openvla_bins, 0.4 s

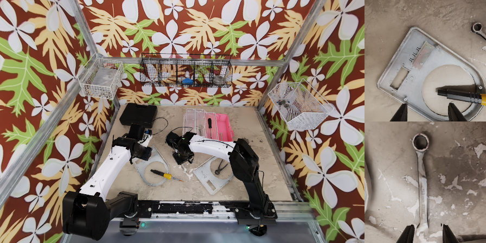R 2 219 856, -8 53 84, 84 -42 34, 28. L -197 173 798, 10 35 93, 95 26 -20, 45. Camera 865, 1 -63 -77

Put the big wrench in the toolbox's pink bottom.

116 140 159 127 125 122 100 128 128 128 128 128 128 123
